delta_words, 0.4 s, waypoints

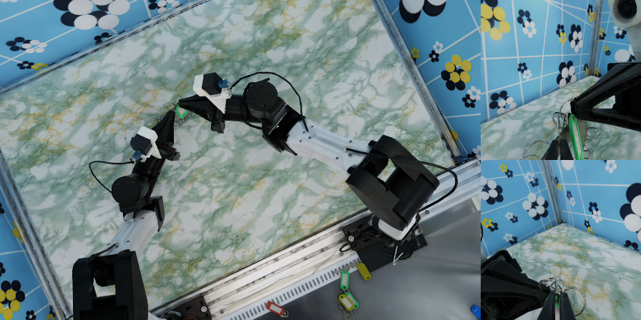R -120 651 152, -99 8 9, 11 22 97, 3. L -159 674 129, 41 -9 91, 91 -1 -41, 2. Camera 815, 0 100 4, 100 0 0

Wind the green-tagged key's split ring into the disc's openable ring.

R left 1 up 14 near 5 tipaway 3 tipleft 1 close 3 L right 3 up 11 away 1 tipaway 2 tipright 1 close 2
